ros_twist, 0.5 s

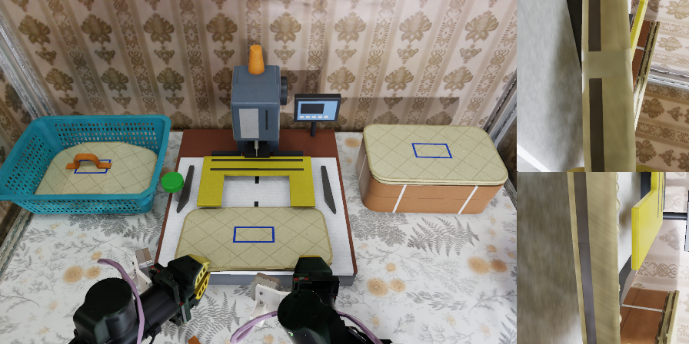R 315 -69 113, 95 6 -32, 32 -2 95, 8. L 306 109 115, 77 -60 -22, 27 -1 96, 8. Camera 8 -4 704, 66 3 -75, 2 -100 -2

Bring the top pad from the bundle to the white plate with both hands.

right_twist: {linear: {x: 0.043, y: -0.006, z: -0.002}, angular: {x: -0.02, y: 0.03, z: 0.03}}
right_gripper: {position: 0.023}
left_twist: {linear: {x: 0.041, y: 0.000, z: 0.007}, angular: {x: 0.03, y: 0.01, z: 0.05}}
left_gripper: {position: 0.023}
